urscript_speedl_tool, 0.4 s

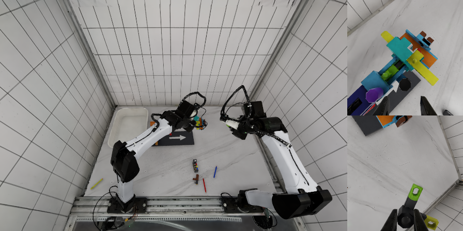R 315 611 431, -12 84 53, 48 -42 77, 18. L 95 647 492, 40 76 52, 75 6 -66, 32. Camera 893, 0 76 65, 100 0 0

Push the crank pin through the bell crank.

speedl(in_tool([0.000, 0.000, 0.000, 0.00, 0.00, 0.00]), a=5) # right
rq_move(255) # right
speedl(in_tool([-0.004, 0.003, 0.032, 0.00, 0.00, 0.00]), a=5) # left
rq_move(168) # left
